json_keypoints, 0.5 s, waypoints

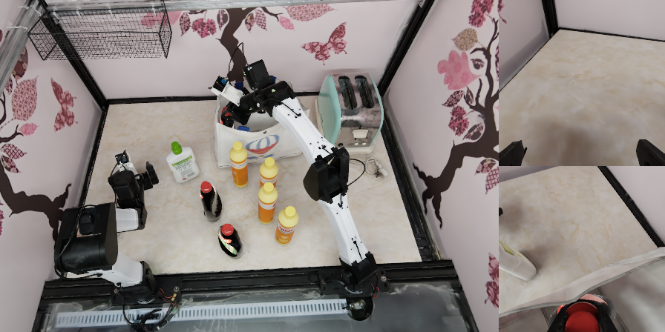R 497 51 214, 29 70 -66, 92 -39 0, 23. L 377 375 84, 88 27 -38, 29 -96 -2, 89. Camera -136 -8 962, 50 -1 -87, -4 -100 -2
{"right": {"points": [462.1, -32.6, 292.4, 477.2, 59.2, 213.7, 516.5, 42.8, 213.6]}, "left": {"points": [270.9, 342.8, 129.1, 392.6, 323.0, 82.5, 361.5, 427.6, 84.5]}}

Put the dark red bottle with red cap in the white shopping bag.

{"right": {"points": [458.7, -31.8, 293.6, 479.7, 57.7, 215.9, 498.4, 50.8, 215.5]}, "left": {"points": [270.8, 342.9, 128.7, 392.6, 322.9, 82.3, 361.6, 427.6, 84.2]}}
